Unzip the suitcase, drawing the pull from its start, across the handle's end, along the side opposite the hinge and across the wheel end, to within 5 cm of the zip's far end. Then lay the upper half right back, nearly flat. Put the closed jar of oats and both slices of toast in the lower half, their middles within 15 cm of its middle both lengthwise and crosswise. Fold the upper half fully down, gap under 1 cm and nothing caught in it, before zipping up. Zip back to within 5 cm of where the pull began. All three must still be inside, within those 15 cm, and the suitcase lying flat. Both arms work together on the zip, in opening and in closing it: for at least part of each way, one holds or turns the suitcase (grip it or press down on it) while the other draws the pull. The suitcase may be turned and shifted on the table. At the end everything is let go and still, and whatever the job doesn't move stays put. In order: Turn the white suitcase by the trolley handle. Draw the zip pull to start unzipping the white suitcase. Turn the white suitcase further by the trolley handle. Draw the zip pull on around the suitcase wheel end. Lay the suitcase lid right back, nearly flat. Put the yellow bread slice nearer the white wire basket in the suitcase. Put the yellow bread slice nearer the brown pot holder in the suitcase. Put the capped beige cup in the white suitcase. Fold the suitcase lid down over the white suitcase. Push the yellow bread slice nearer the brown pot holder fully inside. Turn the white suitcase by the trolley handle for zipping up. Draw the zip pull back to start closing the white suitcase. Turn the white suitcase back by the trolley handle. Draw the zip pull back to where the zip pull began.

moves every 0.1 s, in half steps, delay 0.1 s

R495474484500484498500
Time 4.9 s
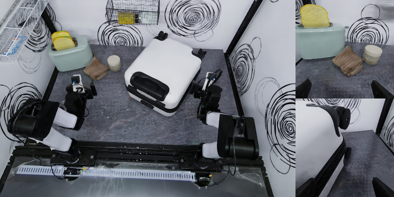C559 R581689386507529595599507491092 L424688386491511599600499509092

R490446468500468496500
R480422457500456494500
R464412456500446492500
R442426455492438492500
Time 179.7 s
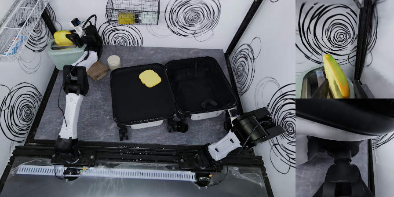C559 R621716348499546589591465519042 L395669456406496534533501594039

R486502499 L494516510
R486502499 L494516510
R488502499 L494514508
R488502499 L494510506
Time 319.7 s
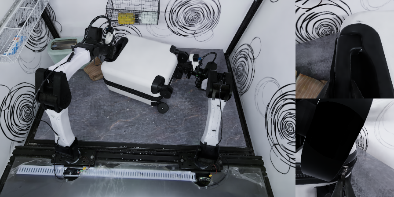C559 R553698426409495542542500591005 L461675431530564570592500460028

R500500490
R501498486498500500500
R501498482
R501498476500500500500
R499496470
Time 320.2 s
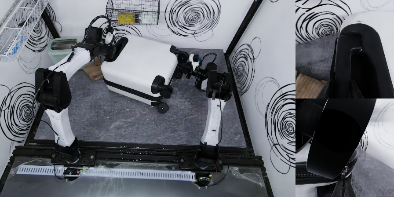C559 R553698425410494543543500590005 L461675431530564570592500460028

R496498462
R492500458
R488502457496494496500
R486502457496492496500
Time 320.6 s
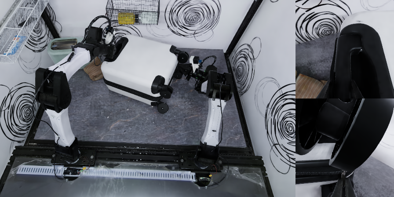C559 R554698423412493547547500588005 L461675431530564570592500460028

R484502459496490494500
R482502461496488496500
R482500459494488496500
R480500459494486496500
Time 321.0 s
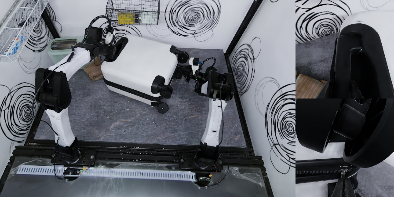C559 R553698420412494548548500588005 L461675431530564570592500460028

R478500457494486496500
R480500463496486496500
R482500467496486496500
R482500469496486496500
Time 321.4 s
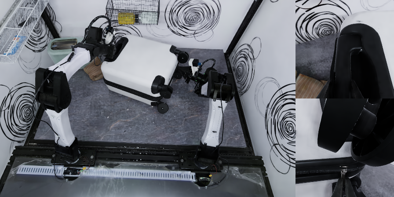C559 R552698418413495549549500587005 L461675431530564570592500460028

R483500471496484496500
R485500471496484496500
R485498471496484496500
R485498473496484498500
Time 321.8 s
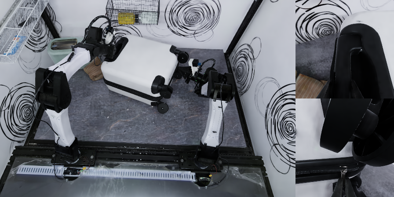C559 R552698418413495549549500587005 L461675431530564570592500460028

R485500475496486498500
R487498481498488498500
R489498484498490500500
R492498490500492500500
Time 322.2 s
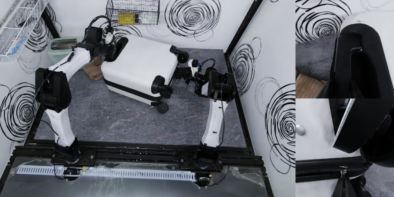C559 R551698416411497546546501589006 L461675431530564570592500460028

R494498494
R494498496
R496498500
hold
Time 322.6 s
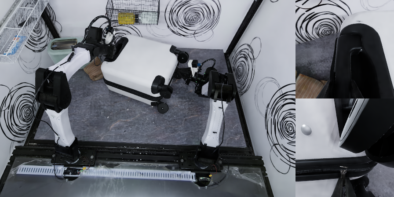C559 R551698415410497543543501590006 L461675431530564570592500460028

R498498502
R498498502
R498498502
R498498504
R498498504
R498498504
R498498504
R498498504
R496498496
R491498488502502498500
R487500479
